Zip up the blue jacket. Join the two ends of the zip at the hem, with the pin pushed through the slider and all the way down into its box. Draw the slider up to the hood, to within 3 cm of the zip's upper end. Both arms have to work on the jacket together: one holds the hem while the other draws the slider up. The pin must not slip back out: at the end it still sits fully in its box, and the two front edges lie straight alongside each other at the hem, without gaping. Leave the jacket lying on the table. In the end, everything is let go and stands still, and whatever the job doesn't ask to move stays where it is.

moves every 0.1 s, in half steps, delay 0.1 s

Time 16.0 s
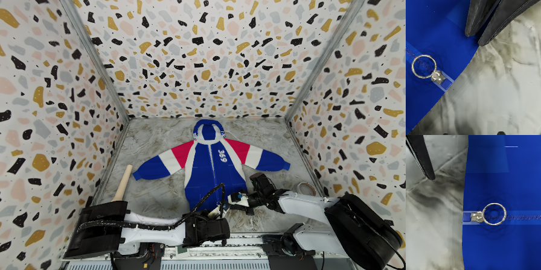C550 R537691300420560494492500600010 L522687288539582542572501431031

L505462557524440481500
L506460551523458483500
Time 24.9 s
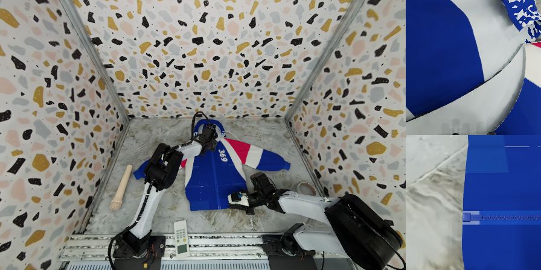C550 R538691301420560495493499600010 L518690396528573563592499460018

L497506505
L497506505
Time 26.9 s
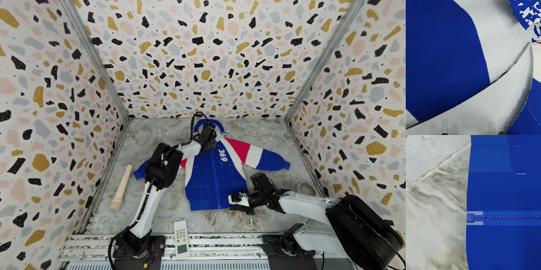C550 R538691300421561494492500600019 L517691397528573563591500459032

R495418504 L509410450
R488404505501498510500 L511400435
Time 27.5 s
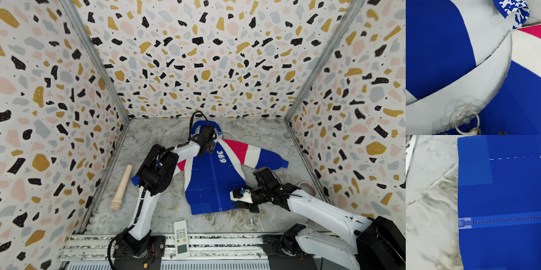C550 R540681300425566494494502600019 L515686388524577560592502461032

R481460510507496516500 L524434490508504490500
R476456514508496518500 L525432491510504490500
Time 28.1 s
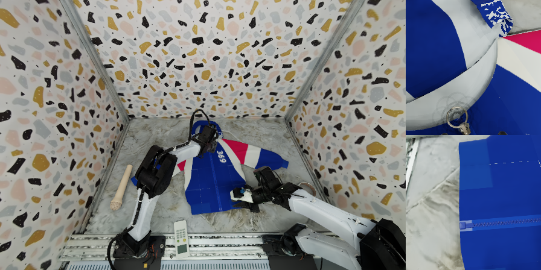C550 R539678300424564495494501600019 L517680387526575561592501460032

R490488501501498507500 L505488503
R496494500 L503504502
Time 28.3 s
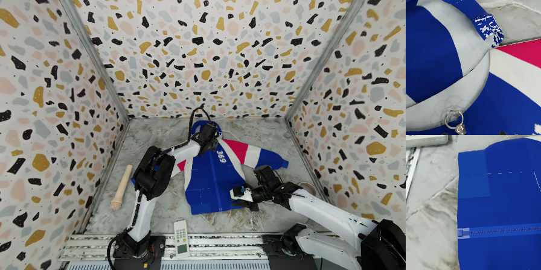C550 R538676301422562495493500600019 L517676387527573563592501460032

L503504502
L501504503
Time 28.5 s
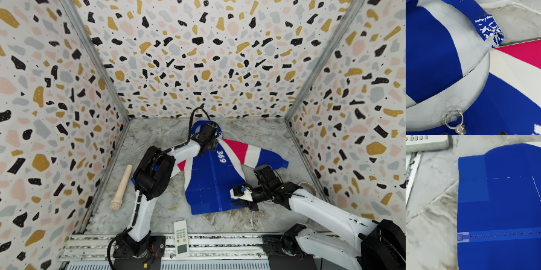C550 R538675301421561494493500600019 L517676387527573563592500460032

L501504503
L501504503
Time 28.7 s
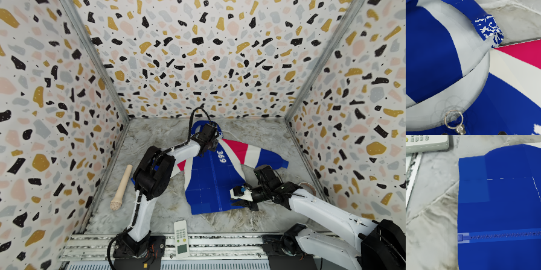C550 R538675301421561494493500600019 L518676387527573563592500460032

L501504503
L501504503
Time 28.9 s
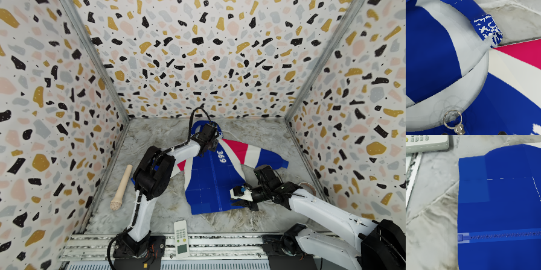C550 R538675301421561494493500600019 L518676387528573563591500459032

L501504503
L501504503
L501504503
L502506501
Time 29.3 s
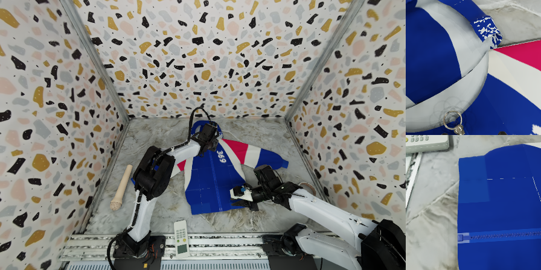C550 R538675301421561494493500600019 L518676387528573563591500459032

L500506500
L500508500
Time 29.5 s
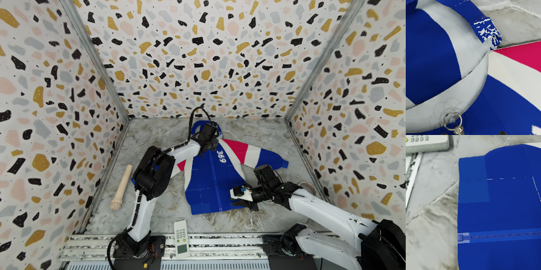C550 R538675301421561494493500600019 L518676387528573563591500459032

L500508500
L500508500
L500508500
L500504500
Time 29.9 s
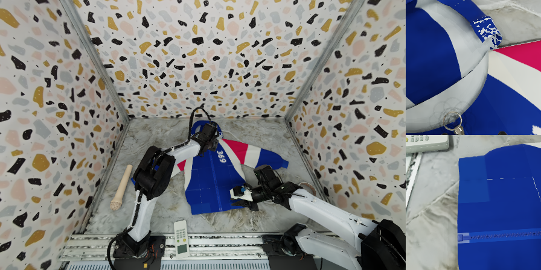C550 R538675301421561494493500600019 L518676387528573563591500459032

hold
hold
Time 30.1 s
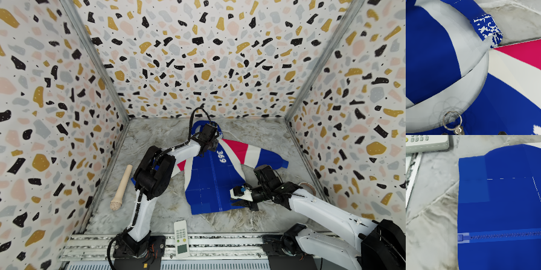C550 R538675301421561494493500600019 L518677387528573562591500459032

hold
hold
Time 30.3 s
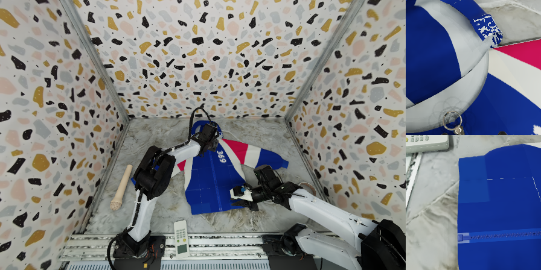C550 R538675301421561494493500600019 L518677387528573562591500459032

hold
hold
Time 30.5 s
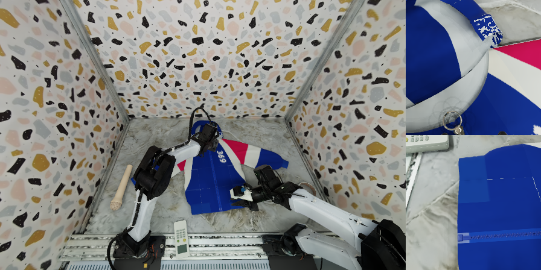C550 R538675301421561494493500600019 L518677387528573562591500459032

hold
hold
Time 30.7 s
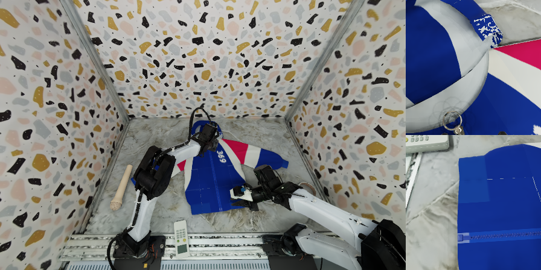C550 R538675301421561494493500600019 L518677387528573562591500459032

done
